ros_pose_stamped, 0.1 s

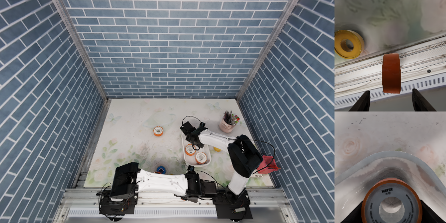R 330 -157 46, 42 -27 -87, -51 -86 2, 70. L 11 -48 88, 9 0 -100, -28 -96 -2, 60. Camera -115 50 901, 63 -1 -78, 0 -100 1
right_pose: {position: {x: 0.3298, y: -0.1570, z: 0.0458}, orientation: {x: 0.932, y: -0.255, z: 0.245, w: 0.077}}
right_gripper: {position: 0.0700}
left_pose: {position: {x: 0.0105, y: -0.0478, z: 0.0880}, orientation: {x: -0.989, y: 0.142, z: -0.043, w: 0.005}}
left_gripper: {position: 0.0604}

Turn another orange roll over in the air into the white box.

right_pose: {position: {x: 0.3325, y: -0.1582, z: 0.0335}, orientation: {x: 0.930, y: -0.256, z: 0.253, w: 0.077}}
right_gripper: {position: 0.0287}
left_pose: {position: {x: 0.0135, y: -0.0502, z: 0.0752}, orientation: {x: -0.988, y: 0.145, z: -0.044, w: -0.002}}
left_gripper: {position: 0.0606}
